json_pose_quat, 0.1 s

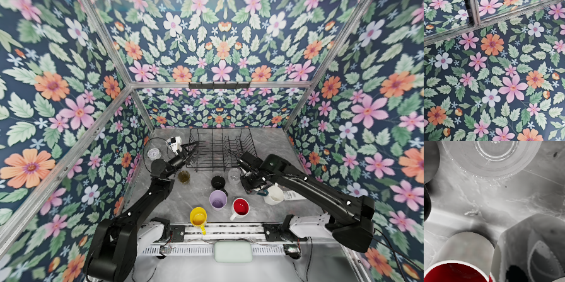R 183 -112 173, 13 9 -99, 31 -95 -5, 6. L 312 128 314, 57 -79 22, -33 3 94, 95. Camera -48 64 801, 63 0 -77, -1 -100 0
{"right": {"position": [0.183, -0.112, 0.173], "rotation": [0.034, -0.985, -0.153, -0.071], "gripper": 0.006}, "left": {"position": [0.312, 0.128, 0.314], "rotation": [0.709, 0.612, 0.114, 0.330], "gripper": 0.095}}

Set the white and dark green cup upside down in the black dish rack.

{"right": {"position": [0.177, -0.118, 0.220], "rotation": [0.073, -0.981, -0.146, -0.101], "gripper": 0.000}, "left": {"position": [0.316, 0.130, 0.312], "rotation": [0.706, 0.614, 0.123, 0.332]}}
